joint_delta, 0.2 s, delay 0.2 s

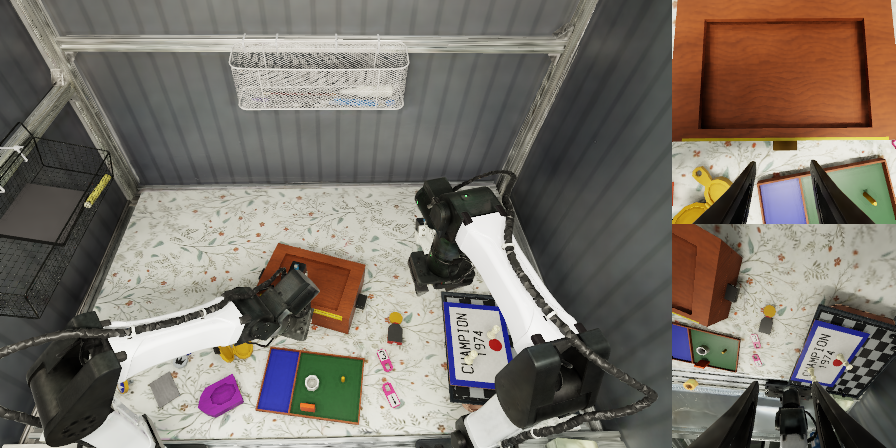R joints 13 89 91 -89 1 6, 263 -243 212, 4 0 -100, 13 -99 0, 57. L joints -51 93 60 -31 -16 -30, 268 41 86, 47 -15 -87, -31 -95 -1, 57. Camera -122 -49 882, 63 -1 -77, -2 -100 0

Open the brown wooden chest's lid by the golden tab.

R500500500500500500499 L504526484553505502499
